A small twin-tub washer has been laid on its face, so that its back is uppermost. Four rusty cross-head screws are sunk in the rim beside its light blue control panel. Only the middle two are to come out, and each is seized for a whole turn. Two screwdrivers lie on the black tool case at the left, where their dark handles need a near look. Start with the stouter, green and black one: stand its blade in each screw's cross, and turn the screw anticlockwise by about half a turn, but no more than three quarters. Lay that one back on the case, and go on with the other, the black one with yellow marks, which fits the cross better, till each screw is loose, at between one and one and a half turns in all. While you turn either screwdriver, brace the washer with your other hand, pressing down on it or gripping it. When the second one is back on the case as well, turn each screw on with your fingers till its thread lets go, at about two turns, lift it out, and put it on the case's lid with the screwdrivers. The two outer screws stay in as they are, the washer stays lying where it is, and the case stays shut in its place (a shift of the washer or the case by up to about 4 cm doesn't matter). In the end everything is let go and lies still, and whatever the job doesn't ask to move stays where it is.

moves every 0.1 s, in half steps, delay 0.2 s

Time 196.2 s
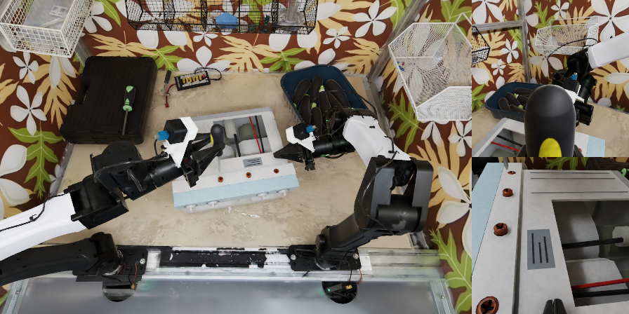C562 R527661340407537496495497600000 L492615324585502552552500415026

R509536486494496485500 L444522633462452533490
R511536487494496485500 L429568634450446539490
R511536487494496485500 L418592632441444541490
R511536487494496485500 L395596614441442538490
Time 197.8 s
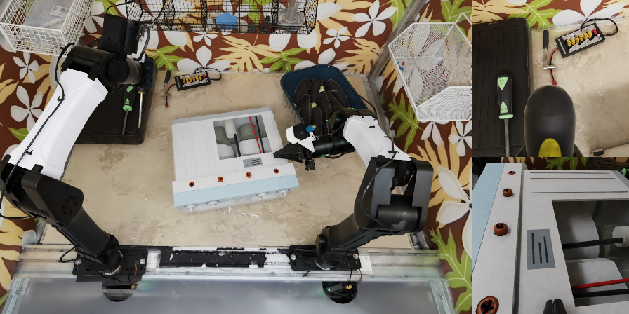C562 R527661340407537496495497600000 L435635389494575566599513494026

R509536486494496485500 L377618484438476523490
R511536487494496485500 L377616471435476523490
R509536486494496485500 L378614463433478520490
R509536486494496485500 L378614448431478518490
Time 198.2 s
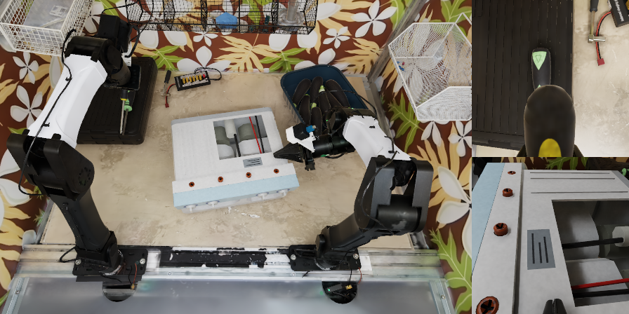C562 R527661340407537496495497600000 L417650394478586546597523504026

R511536487494496485500 L377612437431480514490
R511536487494496485500 L412598451444486511490
R511536487494496485500 L449582471459492508490
R509536486494496485500 L480572490471498504490
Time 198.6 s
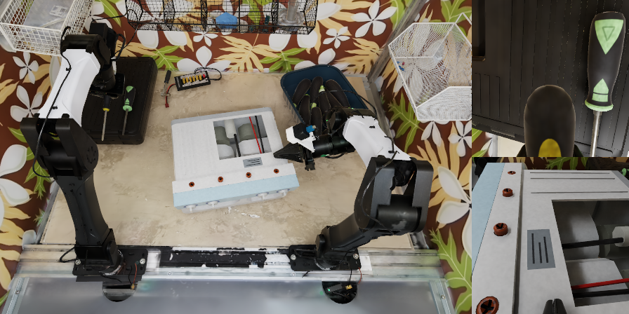C562 R527661340407537496495497600000 L398665394468592521595531509026

R509536486494496485500 L493568498477502502490
R511536487494496485500 L495568496478500501490
R511536487494496485500 L495570494480500503490
R511536487494496485500 L498562487481500501490
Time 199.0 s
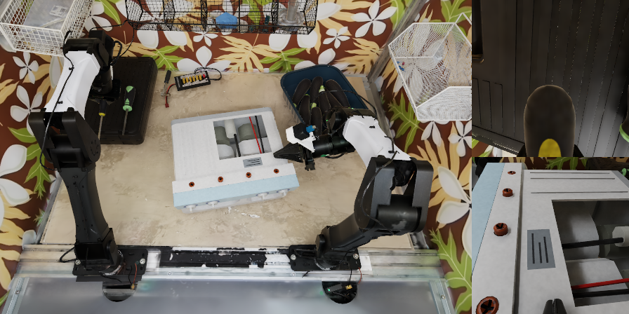C562 R527661340407537496495497600000 L393674396466593514594533509026

R509536486494496485500 L499556481482500503490
R509536486494496485500 L498546474481500501490
R511536487494496485500 L498544467478498501490
R511536487494496485500 L498538464478498501490
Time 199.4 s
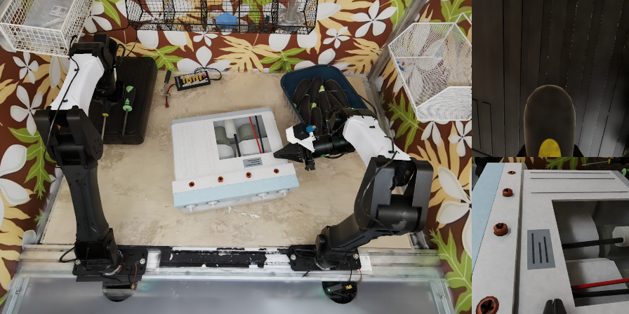C562 R527661340407537496495497600000 L393678399466593515594533509026

R509536486494496485500 L500538463478498501490
R509536486494496485500 L500538463477498502490
R511536487494496485500 L499538461477498502490
R511536487494496485500 L498534464478498501490
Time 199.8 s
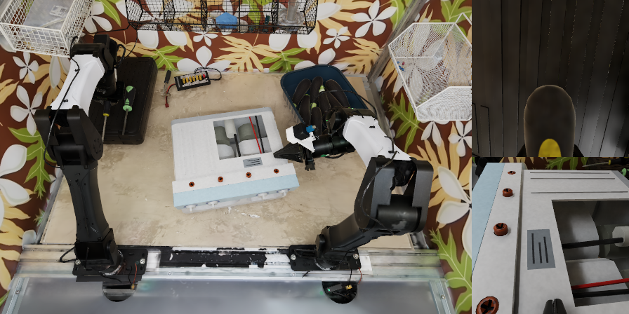C562 R527661340407537496495497600000 L393679400466593516594533509026

R511536487494496485500 L496526468481498501490
R509536486494496485500 L499514478488498501490
R511536487494496485500 L499502488
R511536487494496485500 L499498496
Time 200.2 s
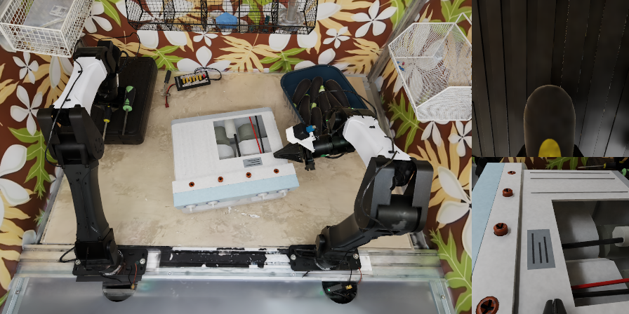C562 R527661340407537496495497600000 L392683396466594508594534506026

R511536487494496485500
R509536486494496485500
R511536487494496485500 L501496502
R511536487494496485500 L501496502
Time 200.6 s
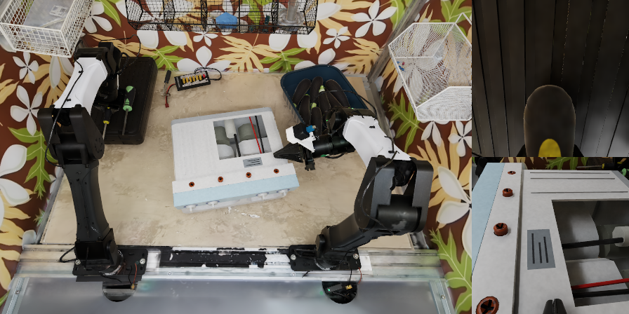C562 R527661340407537496495497600000 L392684395465594506594534506026

R511536487494496485500
R509536486494496485500 L500496503
R511536487494496485500
R511536487494496485500
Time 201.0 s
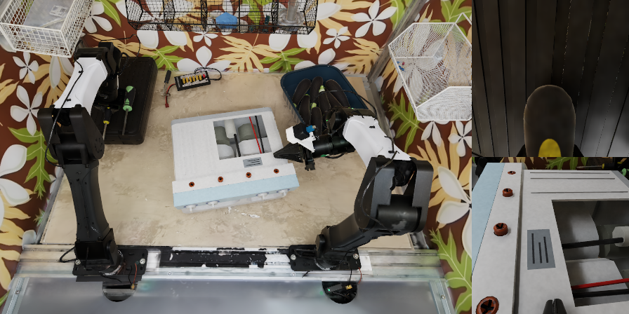C562 R527661340407537496495497600000 L392684395465594506594534506026

R509536486494496485500 L501496502
R509536486494496485500
R509536486494496485500
R511536487494496485500
R510510490496496488500 L500496500502502499516
R510484493496498491500 L500496500500502500516
R509460496498500494500 L504474492500502500515
R508434501500502500500 L511454485
R527422513501518504500 L515434477
R547414520502532506500 L519418469
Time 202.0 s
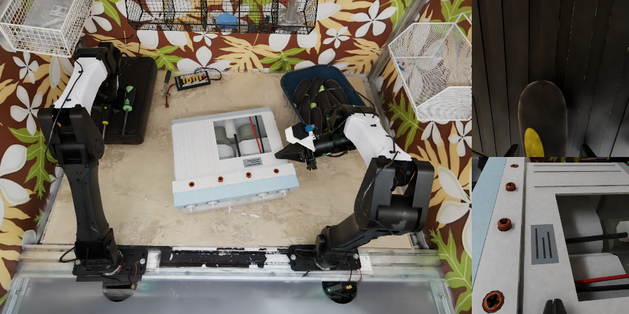C562 R528661339410542494493499600000 L392683395465593505593535506041

R571424525498550504500 L526412454
R582432527497558502500 L527412443
R586440529496562501500 L555438440512520486493
R589446534496564498500 L579470442517542475493
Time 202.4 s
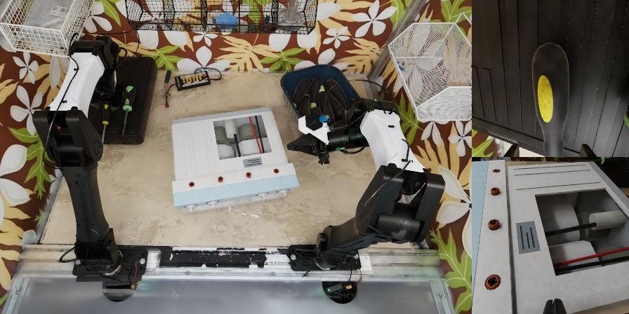C562 R537654343411545509510499600000 L394674390465593506594535505042

R590450538498564497500 L603490454523562463488
R592450541499564496500 L617488481535572457492
R562454534503544498500 L622486497540578453488
R532458524506526501500 L625486498542582452492
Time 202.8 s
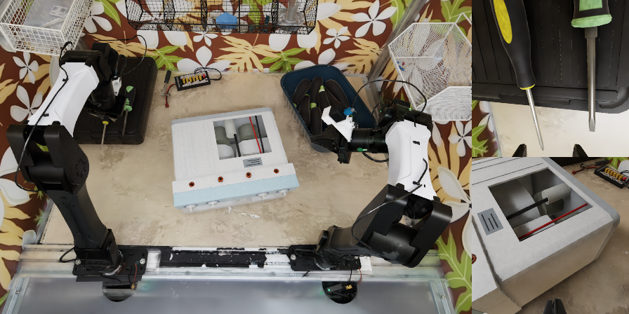C562 R552650347421551535542502591000 L404669376476596513596526490030

R509464516508512504500 L629484497541584450488
R500464510511506505500 L631482493542584449492
R497462510514502505500 L636480490542586449491
R496462508514502505500 L638478486542586449494
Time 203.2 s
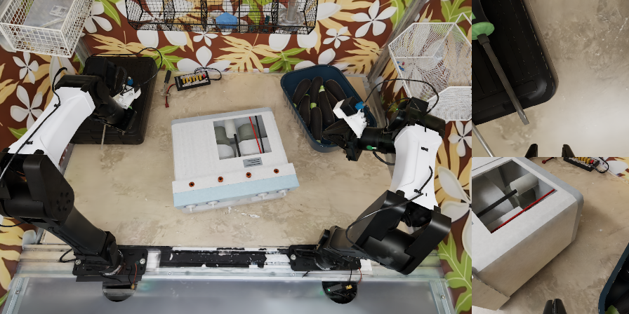C562 R559650349429555544555504583000 L420670369504595530591509460014

R495464506514500505500 L634474486540578453491
R494472505512500506500 L629472487536570458495
R495482504508498507500 L611474493529548469500
R497492502504498505500 L593476499522532476500
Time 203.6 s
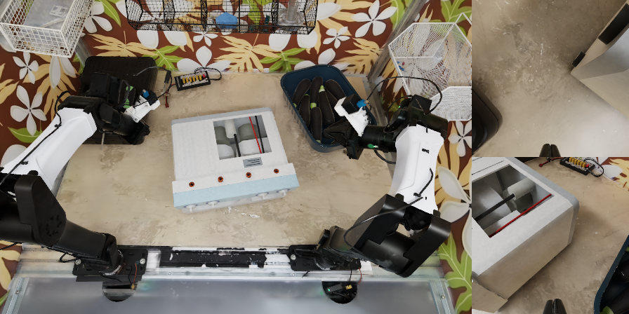C562 R559647350429553547556502583000 L436671364535587535573498431000

L572476507517518483500
L557476510515510487500
R500504500 L548480512511506487500
R500504500 L545482511509504488500
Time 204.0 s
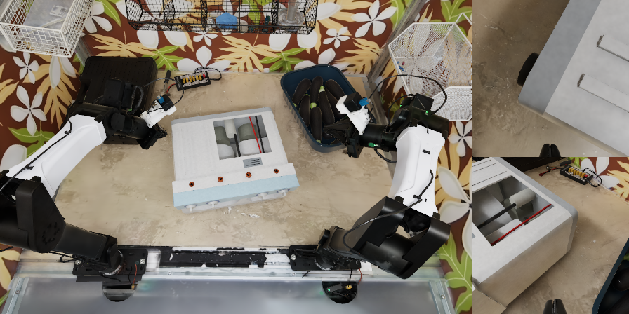C562 R558644350428550548556501583000 L448670362546582534561499421000

R501506502 L543484511507504490500
R501504502 L551484512507506490500
L559482513509508488500
L569480514509510486500
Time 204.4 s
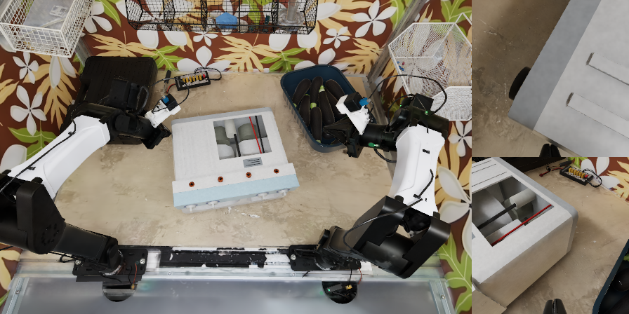C562 R558644350428550548555501583000 L451670363545582536563500422000

L567478513510514483500
L564476513509516481500
L561476512509516478500
L558474512509516478500
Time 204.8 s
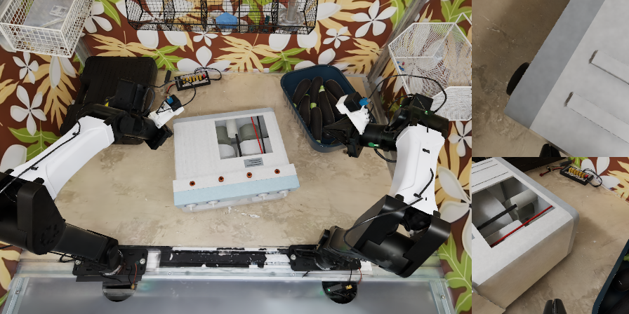C562 R558645351428550548555501583000 L452671363541583537565502424000

L558474512509516478500
L560474511509518478500
L558474512509518478500
L558474512509518478500
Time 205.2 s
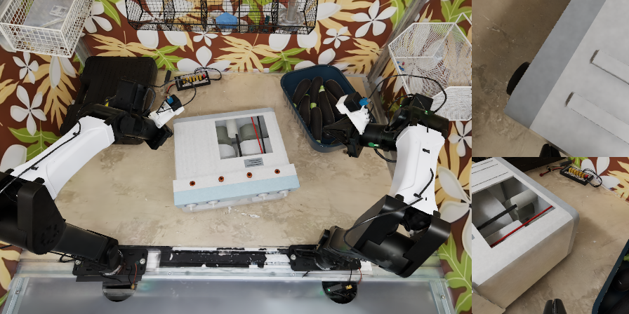C562 R558645351428550548555501583000 L452671363540584537565502424000

L567474513509518478500
L572472514509518478500
L579472516509518478500
L583470516509518478500
L586466516509518476500
L587464513509518476500
L588464512509520476500
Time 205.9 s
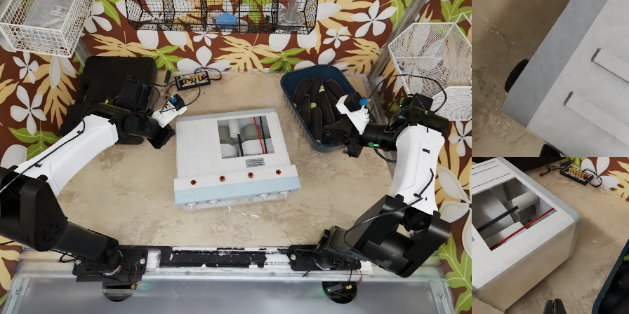C562 R558645351428550548555501583000 L454671364539584537566503425000

L588464512509520476500
L584464510508520474500
L578464508508520474500
L572466507508520474500
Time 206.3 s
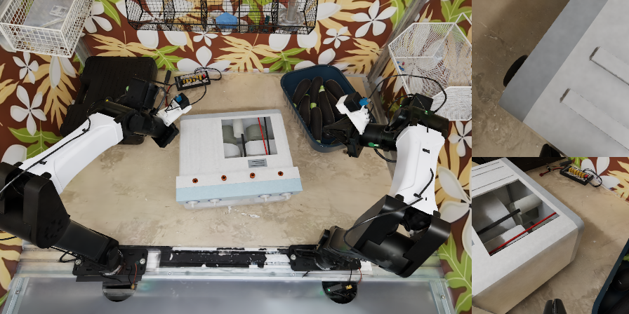C562 R558645351428550548555501583000 L457671365538584538566504425000

L569466506508520474500
L569466506509520476500
L569466506509520476500
L569466506509520476500
L569466506509520476500
L541462502509522476500
L513458498509522476500
L498440491511528477514
L487424482513532483507
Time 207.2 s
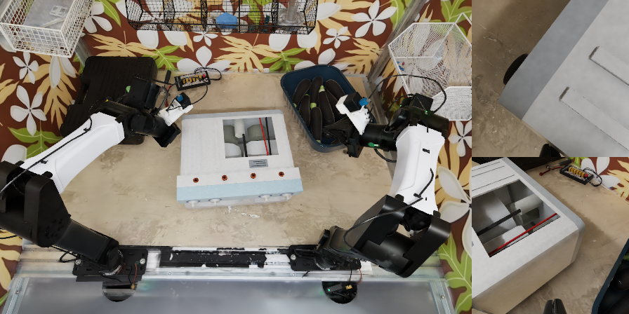C562 R559645351428550547555501583000 L457671365539584538566503425000

L503400470516546498511
L528382464520562510505
L570402444525584524510
L597444419524600537505
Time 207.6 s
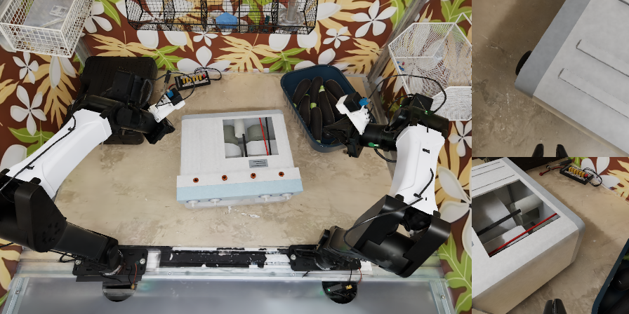C562 R559645351428550547555501583000 L454662364546581536557504418011

L604494399523608548506
L594516401523608555500
L579514408529608553505
L571504411534608550500
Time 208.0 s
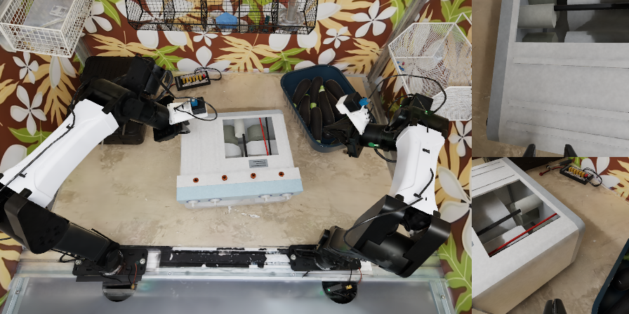C562 R559645351428550547555501583000 L470650352547585525510523403020

L561498411534608547505
L557496409534610547500
L549498415531610546500
L540504419527610547500
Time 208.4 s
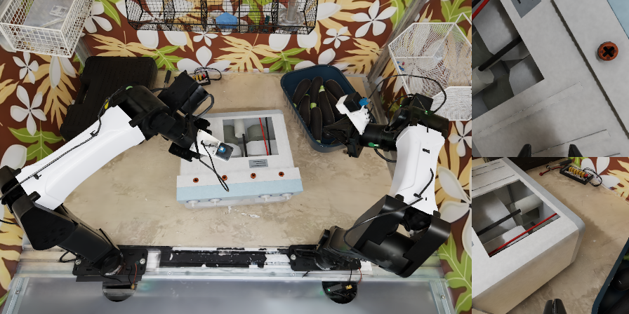C562 R559645351428550547555501583000 L484650336536592516452533419026

L528520447513608552500
L520532473503606558500
L506532491496576545500
L490526493492548530500
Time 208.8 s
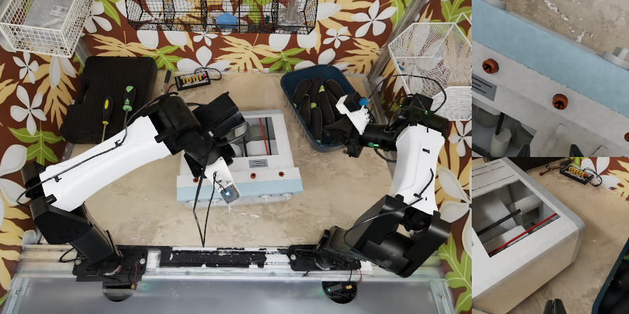C562 R559645351428550547555501583000 L493649324522597512411525462027

L477512485493526518500
L486498488495516506500
L496498491495510504500
L498498491496508501500
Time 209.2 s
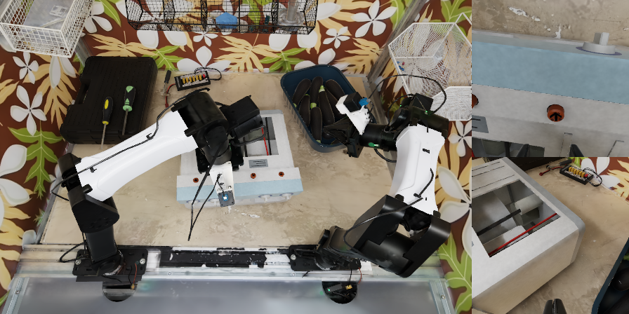C562 R559645351428550547555501583000 L493653325510599508402511483027

L501500492496506501500
L502504493
L504504495
L505504496
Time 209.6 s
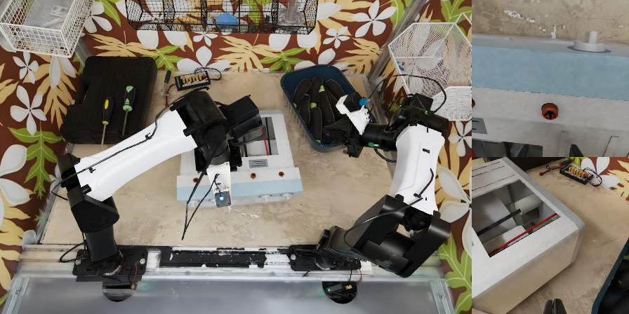C562 R559645351428550547555501583000 L492652324509599508401510487027

L505504496
L504504499
hold
hold
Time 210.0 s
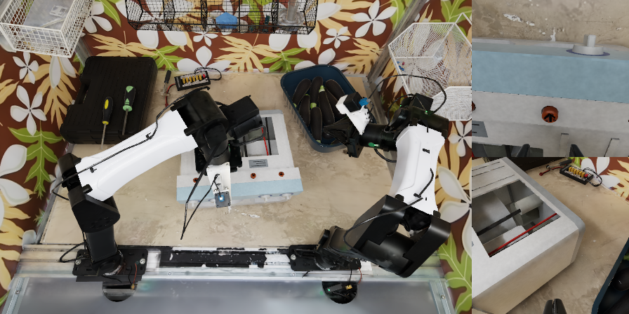C562 R559645351428550547555501583000 L493653324509599506401509488027

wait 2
L500514500498498504500
L500530500494498509500
L500540500493498510500
L499544498492498513500
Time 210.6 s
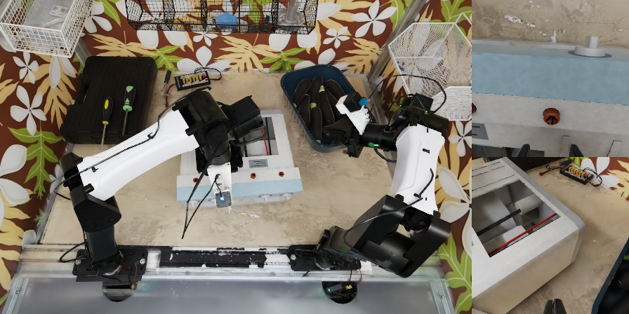C562 R559645351428550547555501583000 L493653324508600505401509488027

L496538498494498509500
L496532498496498508500
L496524498
L500516500
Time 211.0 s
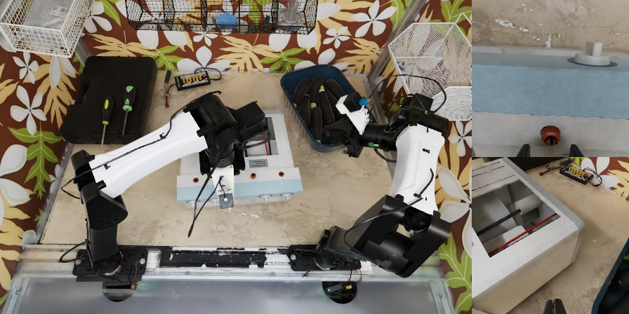C562 R559645351428550547555501583000 L493658323503600502401503487027

L500512500
L498512501
L498512501
L498512501
L500510500
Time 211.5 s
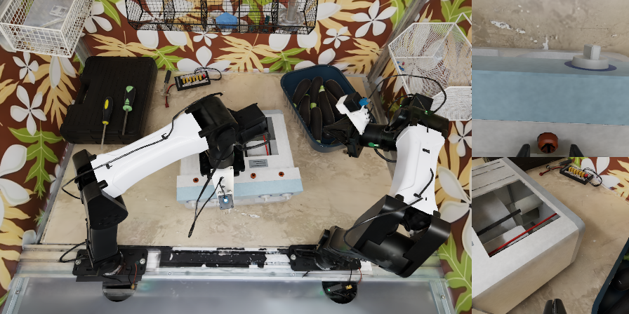C562 R559645351428550547555501583000 L493659323502600502401503487027

L501506502
hold
hold
hold
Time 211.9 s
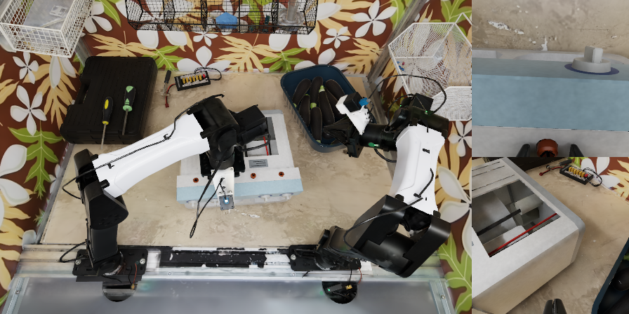C562 R559645351428550547555501583000 L493661323502600501401502487027

hold
L499502498500500500481
L500502500500500500481
L500502500499450498491
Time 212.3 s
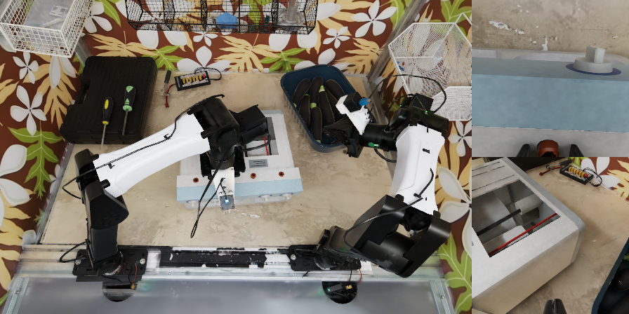C562 R559645351428550547555501583000 L493661323502600501401502486022

L497502500496400498500
L497502500496360498500
L499502498495338496500
L500500500495326496504
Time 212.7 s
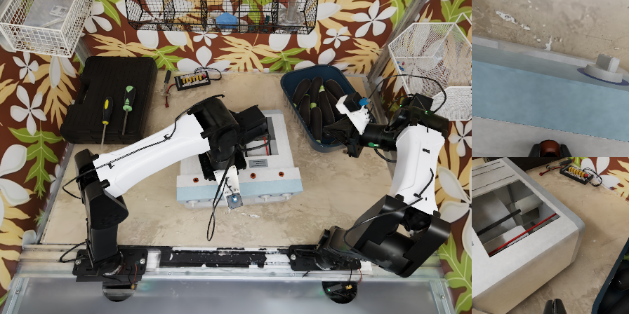C562 R559645351428550547555501583000 L493661323502600501407502462013

L500500500495320496500
L500500500495318496500
L501500502495316496500
L502500503495316496500
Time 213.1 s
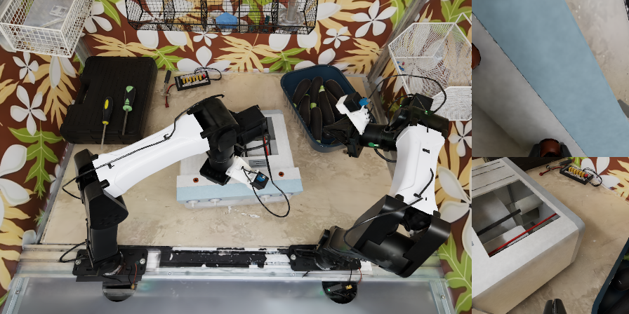C562 R559645351428550547555501583000 L493661323502600501464501407013

L502500503498316497500
L502500503498316497500
L501500504496316498500
L498500507496316498500
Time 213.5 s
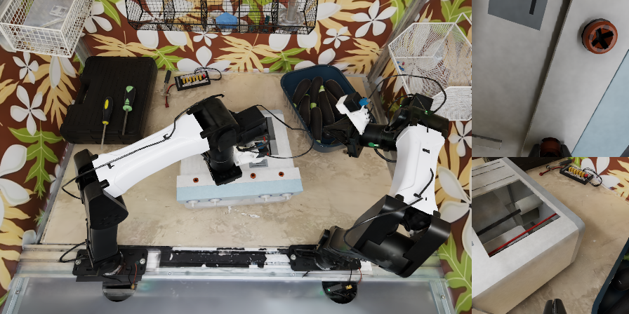C562 R559645351428550547555501583000 L493660322502600500548499412013

L498500507497316500500
L499500506497316500500
L500500507497316500500
L499500508497316500500
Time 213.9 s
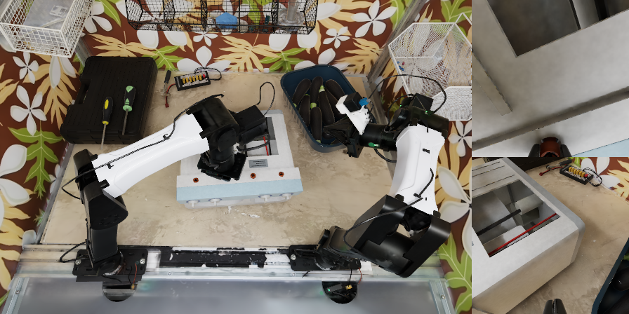C562 R559645351428550547555501583000 L493660322503600500598497480013

L498500507497316500500
L498502507498366501500
L495502506501414502500
L495502506502456503517
